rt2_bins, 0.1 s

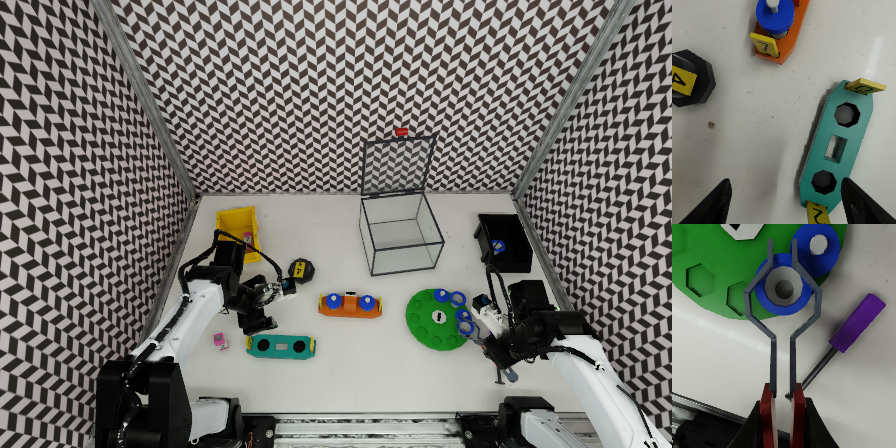R 153 -291 92, 18 8 -98, 43 -90 0, 24. L 247 231 111, 18 -38 -91, -96 -27 -8, 78. Camera -117 62 886, 63 1 -77, 0 -100 -1

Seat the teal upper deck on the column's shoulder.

0 128 128 129 128 128 128 178 122 126 124 129 129 118 44
